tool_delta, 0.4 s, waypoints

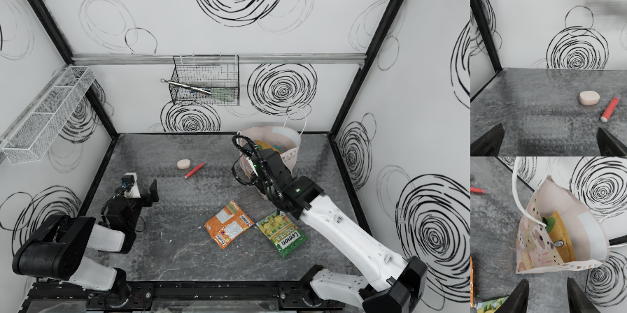R 98 585 442, -3 56 83, 74 -54 39, 38. L -355 745 483, -2 14 99, 100 0 2, 93. Camera 879, 0 77 64, 100 0 0

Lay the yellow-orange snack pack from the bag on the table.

R530605554538486550501 L500500500
